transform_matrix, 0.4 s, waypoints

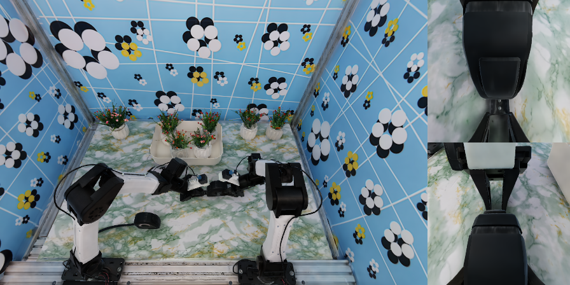R 307 -145 41, -7 86 -51, 100 8 0, 42. L 297 -54 16, 8 -73 -68, -99 -10 0, 22. Camera -101 -96 873, 62 -1 -78, 2 -100 3
right matrix: -0.040 0.996 -0.074 0.307 0.505 0.084 0.859 -0.145 0.862 -0.003 -0.506 0.041; gripper: 0.042
left matrix: 0.066 -0.995 0.075 0.297 -0.677 -0.100 -0.729 -0.054 0.733 -0.003 -0.680 0.016; gripper: 0.022

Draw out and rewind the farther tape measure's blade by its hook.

right gripper: 0.000
left matrix: 0.066 -0.996 0.063 0.288 -0.677 -0.091 -0.731 -0.005 0.733 0.006 -0.680 0.016; gripper: 0.000
